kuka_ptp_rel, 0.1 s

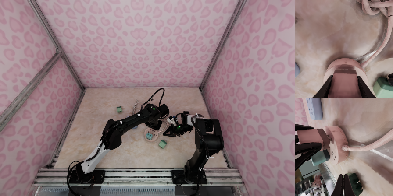R joints -3 102 50 -47 -54 -11, 252 -180 49, -7 82 -57, 4 -57 -82, 0. L joints -56 141 133 -76 -4 -29, 297 -101 69, 13 -3 -99, -43 -90 -3, 39. Camera -114 -64 891, 64 1 -77, 0 -100 -1

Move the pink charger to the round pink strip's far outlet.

L: PTP_REL {A1 -0.03, A2 -0.12, A3 -0.31, A4 0.07, A5 0.04, A6 -0.03}
L: GRIP(0.0)
